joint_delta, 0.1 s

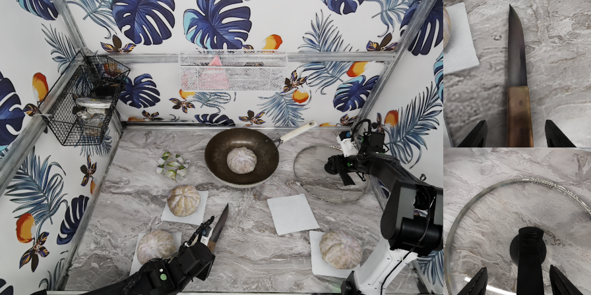R joints -19 104 73 -22 -16 -20, 457 -414 106, 63 7 -77, 11 -99 0, 61. L joints -61 56 19 -14 -21 -24, 175 114 56, 60 -33 -73, -49 -87 -1, 57. Camera -99 67 864, 66 -4 -75, -7 -100 -1

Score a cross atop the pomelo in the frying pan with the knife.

R500494497490499501501 L500500500500500500499
